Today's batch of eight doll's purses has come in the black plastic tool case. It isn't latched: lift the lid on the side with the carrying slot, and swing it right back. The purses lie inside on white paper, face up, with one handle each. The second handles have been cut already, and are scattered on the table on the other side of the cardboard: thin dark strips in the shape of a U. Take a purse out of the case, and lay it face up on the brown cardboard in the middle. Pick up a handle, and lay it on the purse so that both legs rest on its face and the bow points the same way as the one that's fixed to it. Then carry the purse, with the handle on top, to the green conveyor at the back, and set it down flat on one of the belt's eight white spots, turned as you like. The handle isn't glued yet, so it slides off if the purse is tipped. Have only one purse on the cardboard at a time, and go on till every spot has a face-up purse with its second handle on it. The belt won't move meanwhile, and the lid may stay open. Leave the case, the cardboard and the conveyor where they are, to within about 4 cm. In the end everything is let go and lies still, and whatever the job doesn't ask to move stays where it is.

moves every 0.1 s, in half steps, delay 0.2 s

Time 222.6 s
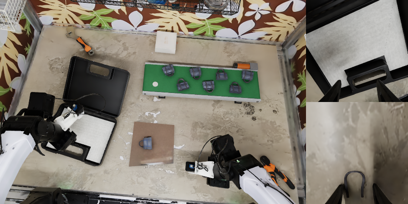C569 R558723267486599501514501599047 L432705297511598515578501437055

hold
hold
R501500498500500498493
R501502498500502498493
R501500498500502498486
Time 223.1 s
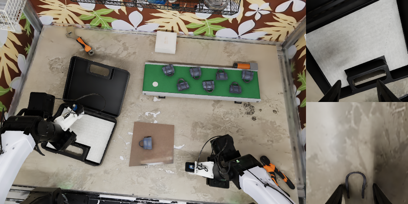C569 R558723267485599500513502599044 L432705297511598515578501437055

R502500500500502498486
R502500500500502498486
R502500501500502500488
R502484501500502500486
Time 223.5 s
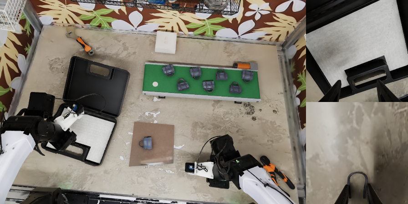C569 R558723267486599500512502599027 L432705297511598515578501437055

R502466501500502500493
R488448509501500498493
R473434523506500499493
R450448533505498497490
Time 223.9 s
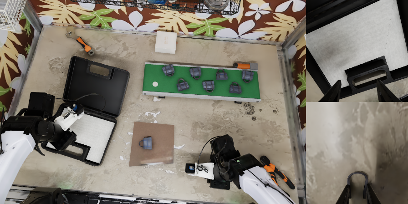C569 R558720266486599497512504599026 L432705297511598515578501437055

R442468534503498495490
R437486538500500492490
R435490545504502491490
R430488552508502492490
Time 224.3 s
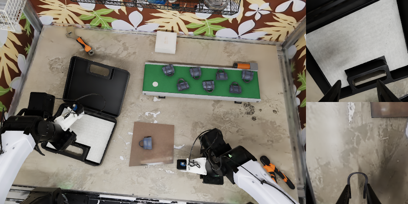C569 R548715269488599495507505600026 L432705297511598515578501437055

R429486556509502494490
R427488557509502496490
R427488557509502496490
R428488552509500494490
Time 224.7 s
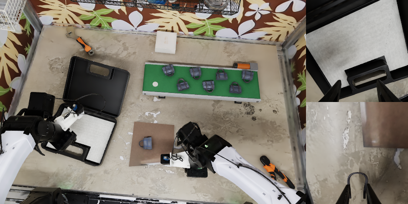C569 R537714274491599494504506600026 L432705297511598515578501437055

R428488552509500494490
R430488552509498494490
R432488549509498494490
R431490547506498492490
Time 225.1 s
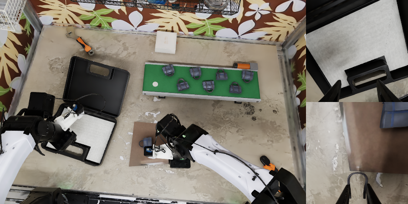C569 R525713281494600495502505600026 L432705297511598515578501437055

R431492546506498492490
R435498545506498492490
R445502538506498492490
R460504532504498493490
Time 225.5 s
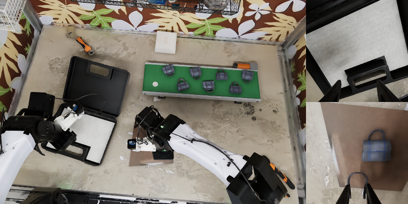C569 R512712287496600496499504600026 L432705297511598515578501437055

R468504528504498493490
R474504527504498493490
R475502525505498495490
R478502522505500497490
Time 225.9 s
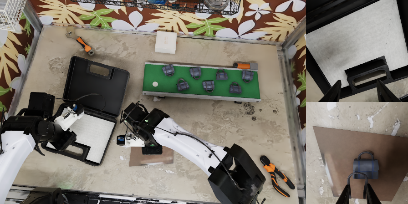C569 R504714291498600496498504600026 L432705297511598515578501437055

R486500518505500497490
R492506516505500497490
R496510515506500499490
R497512515506500499490
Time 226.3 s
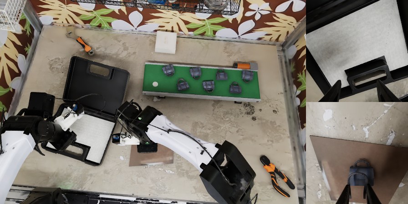C569 R501714292500600495497505600026 L432705297511598515578501437055

R497514515508500498490
R497518515508500498490
R497518515508500498490
R499516513506500499490
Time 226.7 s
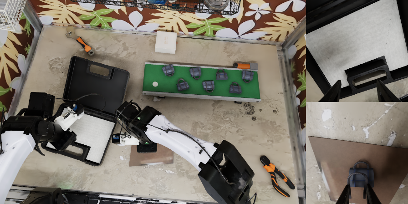C569 R501715292500600495497505600026 L432705297511598515578501437055

R499512513506500499490
R499510513506500501490
R499510513506500501490
R499510513506500499490
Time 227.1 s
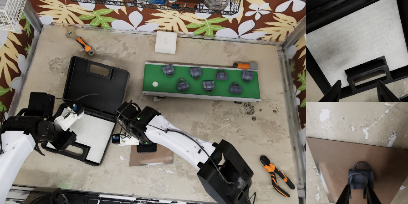C569 R501716292501600496497505600026 L432705297511598515578501437055

R499506513
R498504509
R498500507
R497498505
